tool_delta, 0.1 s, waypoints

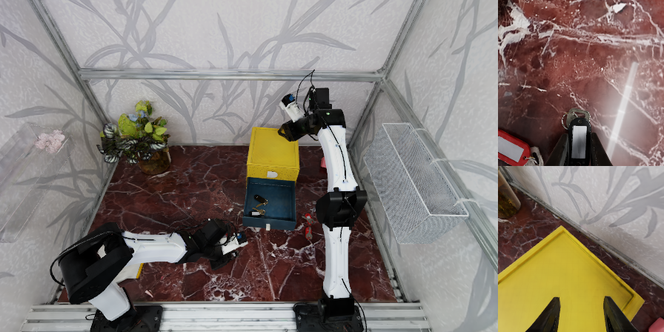R 143 617 672, -48 68 55, 77 3 64, 45. L -55 881 303, 49 85 16, 34 -2 -94, 22. Camera 898, 1 78 63, 100 -1 0

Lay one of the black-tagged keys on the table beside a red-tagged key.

R501500499499500500501 L509498501502504499496
